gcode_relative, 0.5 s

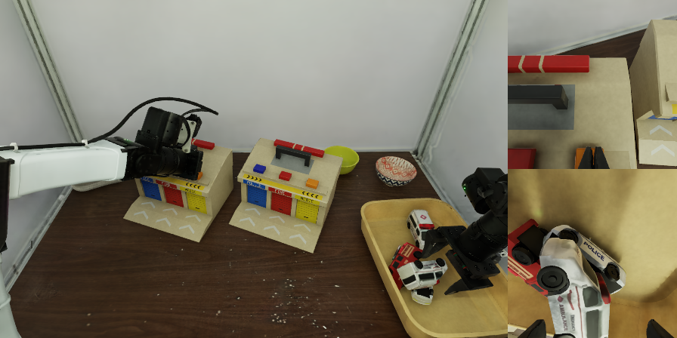R 202 -364 95, 8 27 -96, -96 -22 -15, 74. L 463 150 176, 74 -30 -61, -37 -93 0, 0. Camera -177 16 669, 78 -1 -63, -1 -100 0

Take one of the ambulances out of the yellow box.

T1 G91 G1 X3.2 Y6.1 Z-22.0 A0.2 B0.2 C-0.1 S74.3
T2 G91 G1 X0.4 Y0.1 Z-8.4 A0.2 B0.3 C-0.2 S0.0
